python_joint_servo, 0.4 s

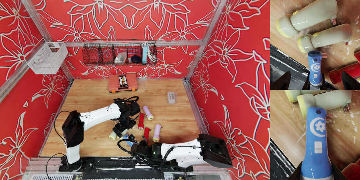R joints 83 67 23 -16 22 31, 91 -61 39, 41 42 -81, 71 -70 0, 46. L joints -56 112 92 -76 8 -99, 173 7 104, -18 0 -98, 68 -72 -12, 90. Camera -127 -66 882, 64 1 -77, 0 -100 -1
right.servo_j([1.450, 1.177, 0.401, -0.284, 0.382, 0.549])
right.gripper.move(0.046)
left.servo_j([-0.975, 1.948, 1.598, -1.327, 0.141, -1.723])
left.gripper.move(0.090)

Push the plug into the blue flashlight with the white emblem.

right.servo_j([1.453, 1.099, 0.508, -0.475, 0.390, 0.561])
right.gripper.move(0.028)
left.gripper.move(0.091)
